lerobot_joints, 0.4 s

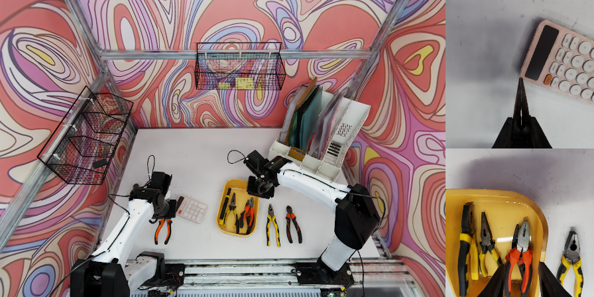R joints 40 99 77 -58 -2 51, 272 -72 101, 13 13 -98, -19 -97 -16, 36. L joints -7 64 42 -57 -3 -6, 204 286 80, 21 2 -98, -1 -100 -2, 16. Camera -120 59 885, 63 0 -78, -1 -100 -1
{"right_j1.pos": 40.3, "right_j2.pos": 99.5, "right_j3.pos": 77.2, "right_j4.pos": -57.6, "right_j5.pos": -1.7, "right_j6.pos": 51.3, "right_grip.pos": 40, "left_j1.pos": -7.2, "left_j2.pos": 63.8, "left_j3.pos": 42.4, "left_j4.pos": -56.8, "left_j5.pos": -3.4, "left_j6.pos": -5.7, "left_grip.pos": 18}

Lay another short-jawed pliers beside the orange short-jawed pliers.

{"right_j1.pos": 46.4, "right_j2.pos": 112.1, "right_j3.pos": 91.4, "right_j4.pos": -54.0, "right_j5.pos": 0.2, "right_j6.pos": 65.5, "right_grip.pos": 42, "left_j1.pos": 14.1, "left_j2.pos": 59.2, "left_j3.pos": 33.9, "left_j4.pos": -47.5, "left_j5.pos": 3.7, "left_j6.pos": 14.0, "left_grip.pos": 0}
